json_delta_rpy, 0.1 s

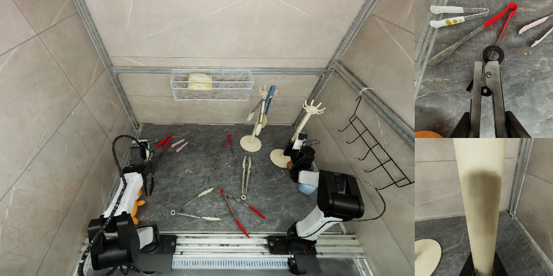R 465 -396 170, 97 -18 -15, -18 -98 0, 17. L 332 361 140, 62 10 -78, 17 -99 0, 37. Camera -114 72 885, 64 0 -77, 1 -100 1

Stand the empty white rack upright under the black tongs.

{"right": {"position": {"x": 2.8, "y": 4.0, "z": 0.9}, "grip": 0.00}, "left": {"grip": 0.00}}
